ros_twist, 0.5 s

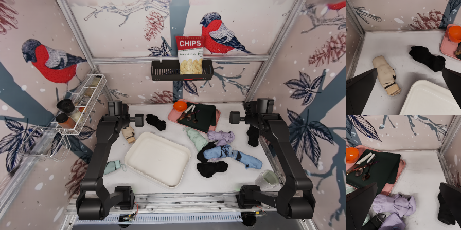R 356 -311 300, 79 -2 -61, -2 -100 0, 85. L 353 300 289, 76 0 -65, -1 -100 -1, 86. Camera -131 62 875, 65 0 -76, -1 -100 -1

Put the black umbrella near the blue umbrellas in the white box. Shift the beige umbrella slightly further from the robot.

right_twist: {linear: {x: 0.012, y: -0.096, z: -0.106}, angular: {x: 0.13, y: 0.40, z: -0.19}}
right_gripper: {position: 0.085}
left_twist: {linear: {x: 0.049, y: 0.051, z: -0.095}, angular: {x: -0.17, y: 0.47, z: 0.18}}
left_gripper: {position: 0.086}
